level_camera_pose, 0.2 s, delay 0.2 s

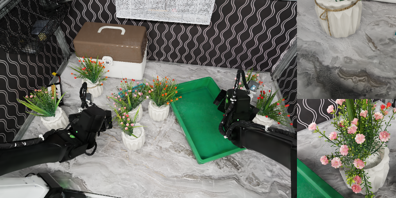R 343 587 454, 44 41 80, 83 15 -53, 100. L -218 628 417, -15 50 85, 99 4 15, 99. Camera 720, 0 79 62, 100 0 0
R586647364544541580583515447100 L446657354485550585599504515099

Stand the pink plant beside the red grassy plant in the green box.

R588649370567557548557502418100 L430653340454543578586500550099
